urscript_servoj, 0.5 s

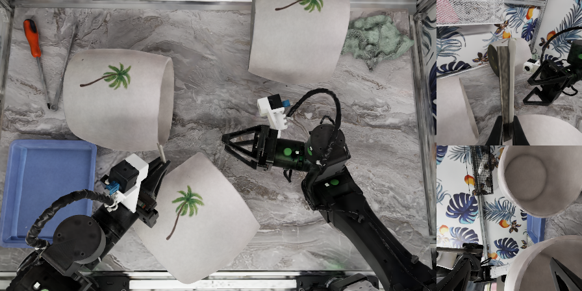R joints 21 90 46 32 -58 80, 323 -31 217, 18 98 -11, -3 -10 -99, 88. L joints -39 53 50 -12 0 -6, 269 90 306, 76 -59 -27, -59 -80 10, 11. Camera 199 5 902, 17 -2 -98, 0 -100 2
servoj([0.3684, 1.5687, 0.8053, 0.5550, -1.0180, 1.3985]) # right
rq_move(15) # right
servoj([-0.6765, 0.9260, 0.8659, -0.2092, -0.0058, -0.1102]) # left
rq_move(226) # left

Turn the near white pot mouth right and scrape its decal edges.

servoj([0.3698, 1.5138, 0.7369, 0.4971, -1.0860, 1.5967]) # right
rq_move(255) # left
